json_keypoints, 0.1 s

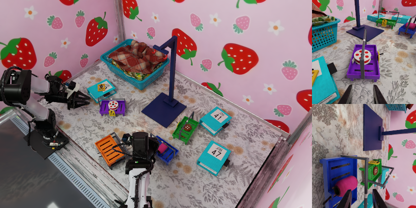R 242 -150 114, 76 31 -57, 59 2 81, 31. L 222 280 90, 67 -70 -26, -73 -69 -3, 30. Camera -173 -534 1025, 49 43 -76, 65 -76 -1
{"right": {"points": [150.6, -188.0, 182.6, 226.6, -150.9, 93.7, 257.0, -149.7, 135.0]}, "left": {"points": [141.8, 364.0, 120.7, 203.7, 262.9, 89.3, 240.1, 297.2, 90.6]}}

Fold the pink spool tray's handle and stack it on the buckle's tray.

{"right": {"points": [151.1, -187.7, 186.2, 228.6, -149.7, 99.1, 258.5, -149.1, 141.1]}, "left": {"points": [149.1, 360.9, 117.4, 212.3, 259.0, 91.8, 248.2, 293.6, 91.5]}}
